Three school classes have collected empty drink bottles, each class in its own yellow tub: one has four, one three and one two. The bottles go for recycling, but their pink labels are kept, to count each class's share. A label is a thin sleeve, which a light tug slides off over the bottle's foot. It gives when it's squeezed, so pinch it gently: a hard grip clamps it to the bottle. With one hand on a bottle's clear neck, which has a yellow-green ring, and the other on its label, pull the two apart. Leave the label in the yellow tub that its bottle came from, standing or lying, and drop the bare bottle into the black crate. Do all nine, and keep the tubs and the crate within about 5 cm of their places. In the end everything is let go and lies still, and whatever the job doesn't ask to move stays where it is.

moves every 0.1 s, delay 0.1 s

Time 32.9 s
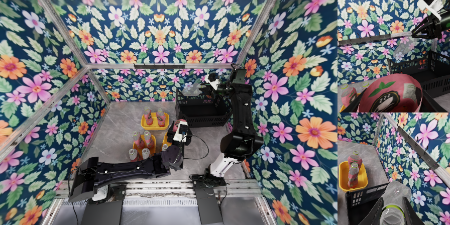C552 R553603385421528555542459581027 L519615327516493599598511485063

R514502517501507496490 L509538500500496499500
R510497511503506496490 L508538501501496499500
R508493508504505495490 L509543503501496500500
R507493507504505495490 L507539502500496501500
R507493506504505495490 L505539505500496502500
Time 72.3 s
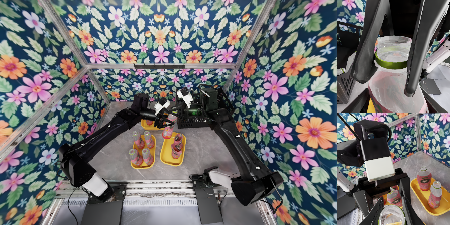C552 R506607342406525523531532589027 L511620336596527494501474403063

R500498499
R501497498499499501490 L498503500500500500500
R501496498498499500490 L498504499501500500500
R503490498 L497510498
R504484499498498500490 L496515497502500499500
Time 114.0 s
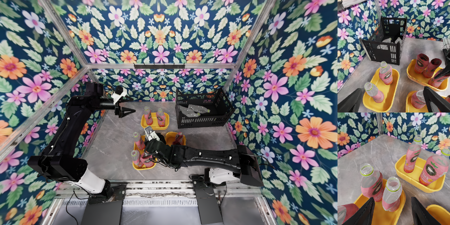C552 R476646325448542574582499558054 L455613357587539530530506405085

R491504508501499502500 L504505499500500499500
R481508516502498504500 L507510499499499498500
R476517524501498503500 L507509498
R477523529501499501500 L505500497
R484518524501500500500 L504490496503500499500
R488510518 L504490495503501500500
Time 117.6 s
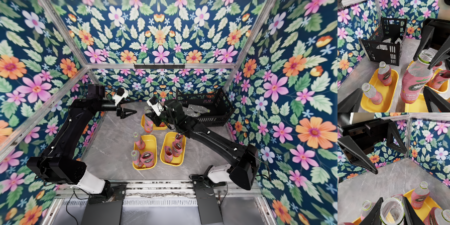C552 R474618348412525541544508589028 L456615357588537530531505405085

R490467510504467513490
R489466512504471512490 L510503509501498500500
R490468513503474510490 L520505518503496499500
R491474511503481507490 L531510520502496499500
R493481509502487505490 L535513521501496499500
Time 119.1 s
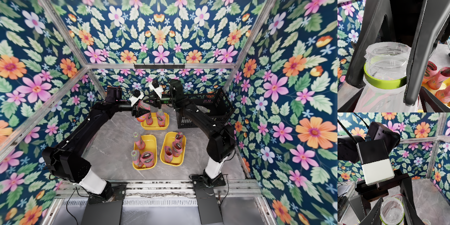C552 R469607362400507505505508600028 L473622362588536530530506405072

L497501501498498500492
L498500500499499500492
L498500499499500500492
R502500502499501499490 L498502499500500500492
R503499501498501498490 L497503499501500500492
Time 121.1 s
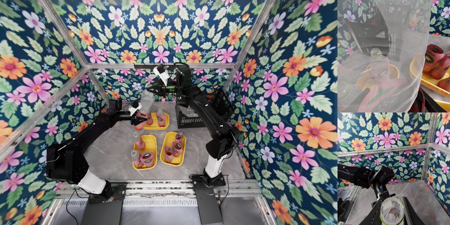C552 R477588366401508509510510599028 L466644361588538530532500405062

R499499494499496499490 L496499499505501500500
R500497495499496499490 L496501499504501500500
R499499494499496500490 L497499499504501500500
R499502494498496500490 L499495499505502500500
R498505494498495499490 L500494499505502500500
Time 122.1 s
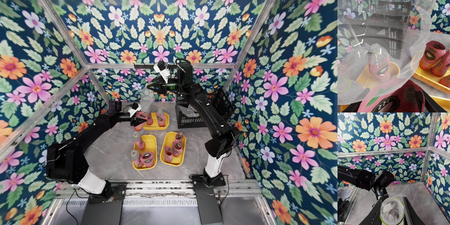C552 R478585365401507508509508599028 L465646361587539530532502405062

R498505497 L500494499
R498504498 L501494499
R499502499 L501496499
L501498499
hold
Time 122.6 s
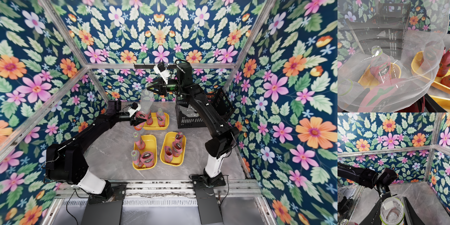C552 R478587364400508504505511599028 L464645361588538530531505405062

R500498502
R500498501
R500498501
hold
hold
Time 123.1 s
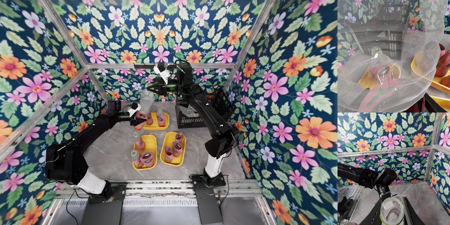C552 R478586364400508504505510599028 L465645361588537530531505405062

hold
hold
hold
hold
hold
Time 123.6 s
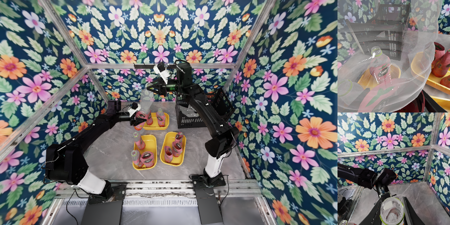C552 R477587365400508505506510599028 L465645361588537530531504405062

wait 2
R511502498503503496490 L496491504498493501500
R521505496505505493490 L493483508497487502500
R535504494507508490490 L491472509497481503500
R546499492509509489490 L491466511498477503500
R548498493509510490490 L492467512499477503500
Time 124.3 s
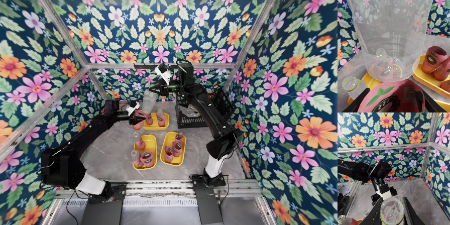C552 R482587364401513510511505599028 L463639361584538538540502408062

R548500496509509490490 L496469511499477503500
R547502498508508490490 L497469512499476502500
R546504501508508490490 L498470511499476502500
R547502503508508489490 L498471509500475502500
R547500502510508489490 L498472508501474501500
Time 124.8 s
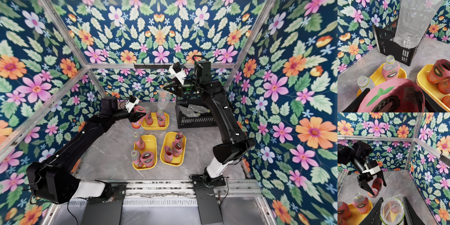C552 R502587366406522526525491596028 L464628361572541556561501421062

R546498501510507490490 L497474508501474501500
R545504505509507489490 L497477508501474501500
R544507508509507488490 L496479508501473500500
R543507510509507488490 L496480507501473500500
R542514517508507488490 L495480505501473499500
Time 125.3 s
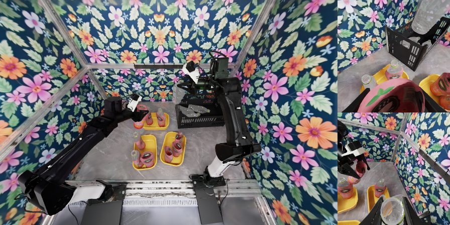C552 R519584369413527540533473590028 L468624360559542569576501435062

R541521522506507487490 L494481504502473499500
R541523525506507487490 L493481504503473499500
R540523526506507486490 L493483503503473499500
R539522526507508486490 L492485503503473498500
R538521526507507486490 L492486502503473498500
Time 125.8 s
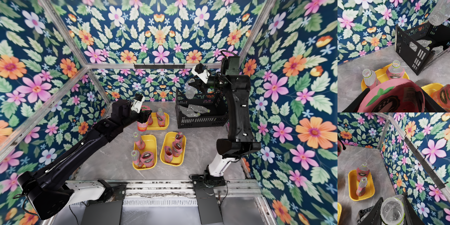C552 R535588377423534553537457582028 L471623357542544579589500453062

R538523527507507486490 L491490501503473498500
R538525530507507486490 L491493501504473498500
R537526531507508485490 L490496501503473499500
R535527533507507485490 L489502501503473499500
R535530536506507485490 L489509501502473500500
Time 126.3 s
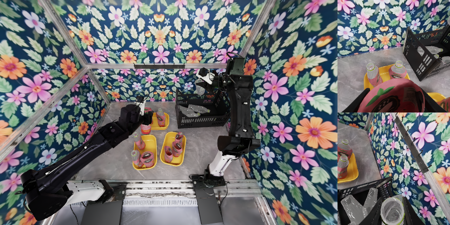C552 R548594386435540565537442573028 L473623354524543587597497475062

R534530536505507486490 L489513502502474501500
R532534534502506488490 L488523500501472502500
R529536531500506490490 L486530498501470503500
R521528523500504494490 L482540496502468504500
R514519515499502496490 L478546495503467506500
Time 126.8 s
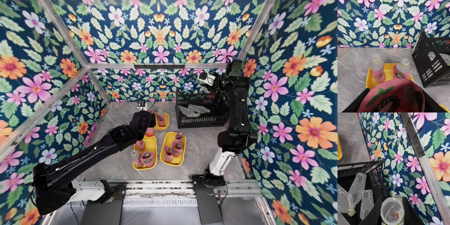C552 R557604397447546571533434567028 L474628351504542591600494499062

R509510509 L474549495505467509500
R507505506 L473546496506469512500
R506503504 L475533497506475511500
R506502504501500500527 L477529496507478514500
R505502504501500500527 L478528495508480516500
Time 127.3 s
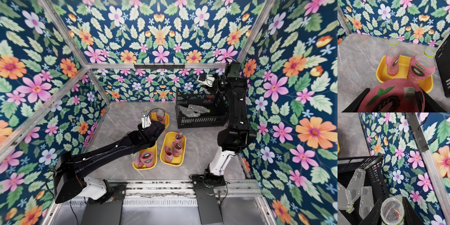C552 R559607399449548571532433568029 L469646350476541588596498527062

R503501503500500500523 L485529495507483519500
R500502501 L489529495505486520500
L493527494505490516500
R498501498 L495523494505493513500
R498501498 L496518494505495510500
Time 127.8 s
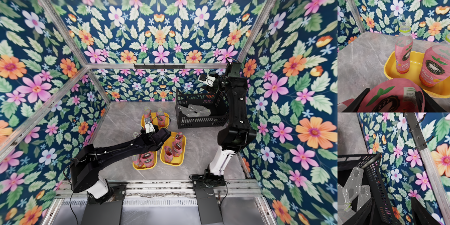C552 R561608400449547572532432567053 L468658349461536585592507540062

R498501498 L497522494503496510500
R498501498 L498524494501497510500
R498501498 L497527494500498511500
R499501498 L497524494499498511500
R499500498 L497516495501498509500
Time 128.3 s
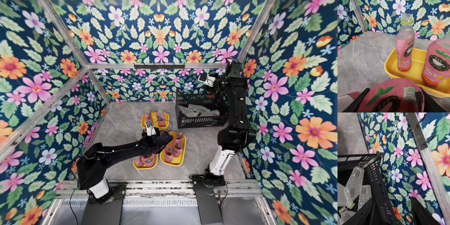C552 R561608400449548572532433567053 L468664347458533584591508542062

L498512496501498508500
L497512496501499509500
L497513495501499509500
L497513495501499510500
L497510497501499510500
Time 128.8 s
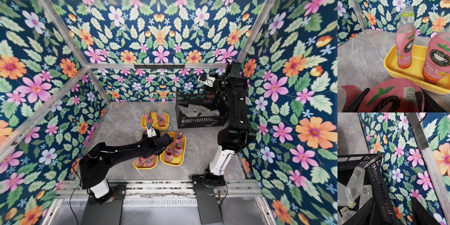C552 R561608400449548571532433568053 L469667346458534584591508542062

L496507497501498509500
L496505498501498509500
L496505498501498509500
L496504498501499510500
L496501498502499509500
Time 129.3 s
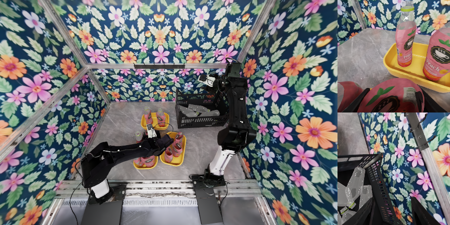C552 R560608400449548571532433568053 L469670346458534584590509542062

L496496499503499507500
L495495500503499505500
L496497500502499504500
L497499500500499503500
hold
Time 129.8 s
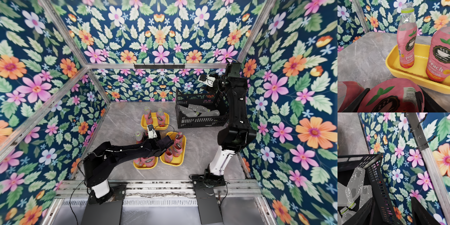C552 R560608400449548571532433568053 L468669346455530584589513543062

hold
hold
L501498501
L502498501
L502498501
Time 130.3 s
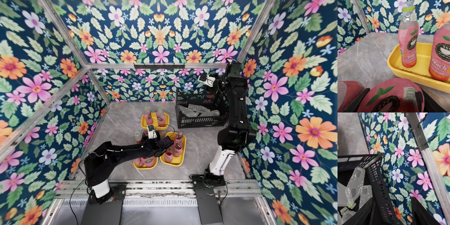C552 R560608400449548571532433568053 L467670345454529584589517543062

L502498501
hold
hold
hold
R490504494498497502500 L501501500500501499514
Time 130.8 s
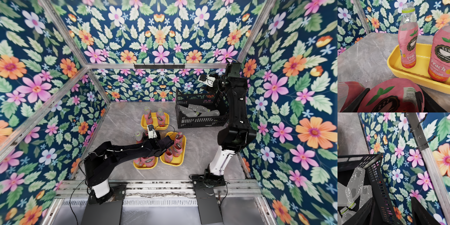C552 R560608400449548571532433568053 L468669345454529584589515543062

R480508488496494503500 L501501500500501500514
R470513480494492505500 L500498497500500500509
R462516474492490506500 L499496493
R458514471492489506500 L499494490499500502500
R458511472493488506500 L502489487
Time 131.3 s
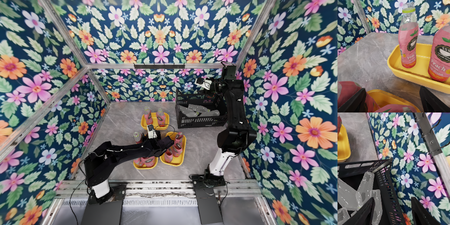C552 R553613395442550564529440574053 L468669345454529584589515543075

R459514472492489507500 L504485486
R460517472490489507500 L504482484
R471514479492492505500 L501487488
R471511479493492505500 L499489489499499502511
R469514476492491506500 L500491490499499503511
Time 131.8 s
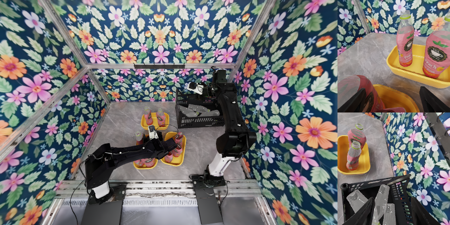C552 R539617386431551551523448582053 L471664341455530584589514543077

R462517471491489506500 L503489489499500502506
R470512478493491505500 L503493491
R470511479494492505500 L502493489497503502500
R470512478493492506500 L503491489495506500500
R463516473492490507500 L506487487494508498500
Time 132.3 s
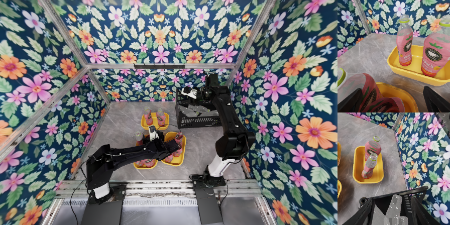C552 R527622379424552539516457589053 L473661338456530584590514542085

R471510479494491506500 L504487488494507497500
R471510479494491506500 L502482487493509497500
R469510478494491506500 L501481485490511497500
R462516473492489506500 L502477482489514496500
R470512478493491505500 L502481486491511497500
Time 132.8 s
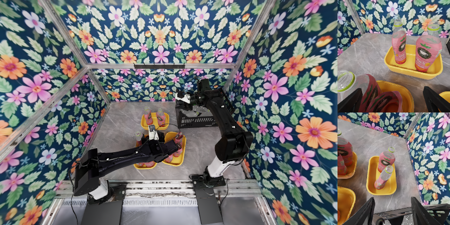C552 R513628370416549523507467594053 L475652334467537587594512531085

R472510479494492506500 L500481487491512498500
R471511478493492506500 L499481488489514499500
R464516473491490507500 L499474487488516497500
R471511478493491506500 L499478489491514497500
R472510479493491506500 L498477491491514497500
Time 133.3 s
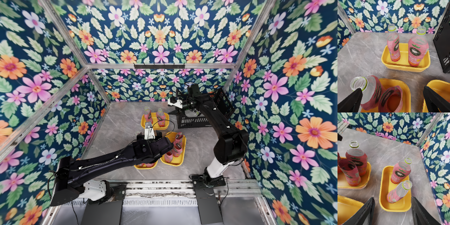C552 R503632363412546511499475597053 L474643330479545587598510519085

R471510478493491506500 L497475493491516497500
R464517474491489507500 L495468493490518496500
R471516478492491505500 L496470495493514495500
R472516480492492505500 L495468496493515495500
R470517481491491506500 L494471496492517496500
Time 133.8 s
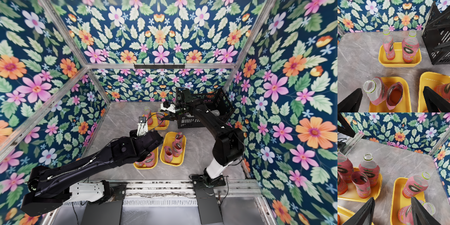C552 R491635355409541498489481598053 L472632328494553585600507503085

R464522476489489506500 L491468496491519496500
R471520480490491504500 L494471495494516495500
R472522482490491504500 L494470495494518495500
R471522481490491504500 L492473496494520496500
R465525476489489505500 L489469498494521495500
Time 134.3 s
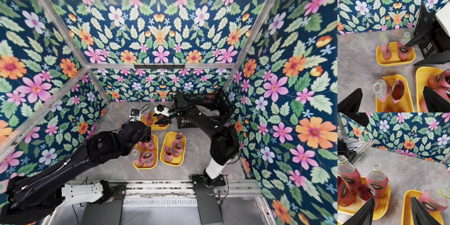C552 R480638348407534485480487597053 L467623328507560580599504488085

R472523480490491503500 L494472495496518494500
R474524480491491503500 L495470494497521493500
R474525479491491502500 L492471495497523493500
R476525479491492502500 L492473496498521493500
R483523484492494500500 L490470495499524492500
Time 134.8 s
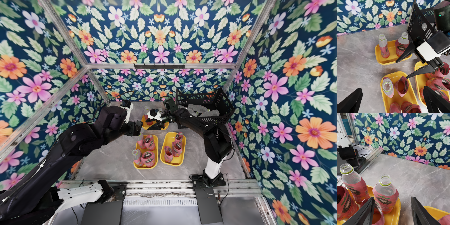C552 R469644340408528472469495595053 L458614331520565573597499474085

R493516492495497500500 L491469493500527491500
R499511497497499500500 L487471494501529490500
R500511497497499499500 L489475493503530490500
R500513496497499499500 L494483491504533489500
R501513496496499498500 L496487490505535488500
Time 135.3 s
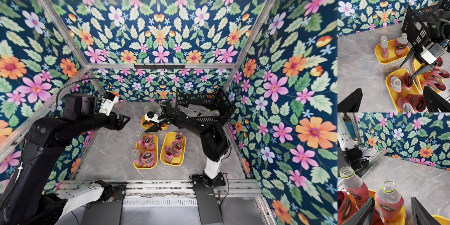C552 R466645338409526469467497594053 L445608333536566565591490459085

R500512496497499498500 L494495491507534486500
R500508498 L493502491509533485500
R500506498 L498509489509531484500
R500504498 L503513487509528484500
R500502498 L508510488509524485500
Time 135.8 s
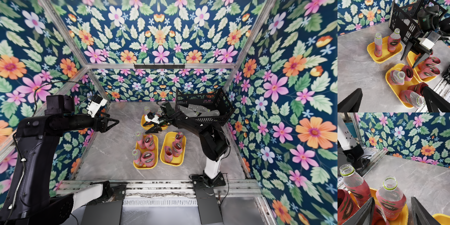C552 R466648338409526468466500594053 L433614332560561552576478439085

L508505490510520486500
L508501492510516487500
L508500493509514488500
L508499493507512489500
L508498494506510489500
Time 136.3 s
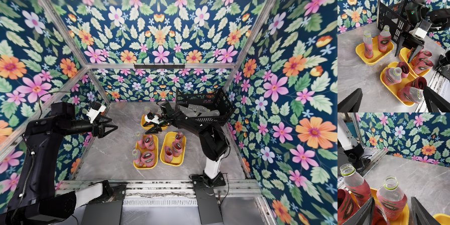C552 R466648337409526467466500594053 L432619330570554546566475429085

L507499495506509489500
L507499495505508489500
L506499495505507489500
L507496496505506490500
L507494496505505490500
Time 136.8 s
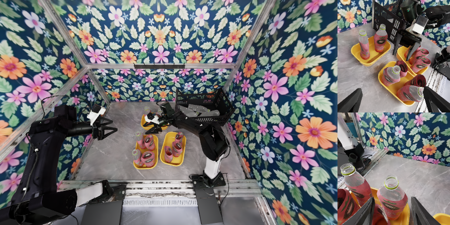C552 R466649337409526467466500594053 L432622328574551543561473426085

L508491497505505491500
L507491497505504491500
L507491498505504491500
L507491498504504492500
L507490498504504493500
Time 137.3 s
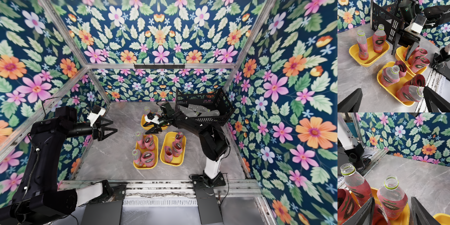C552 R466649337409526467466500594053 L432623328576549542560472425085

L506490499504503494500
L504492499503502495500
L503495499502501496500
L501498500
L501499500
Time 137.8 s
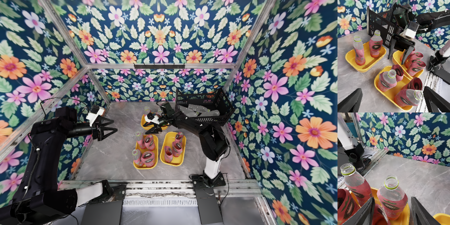C552 R466649337409526467466500594053 L433621328580543542556471422085

hold
hold
hold
hold
hold
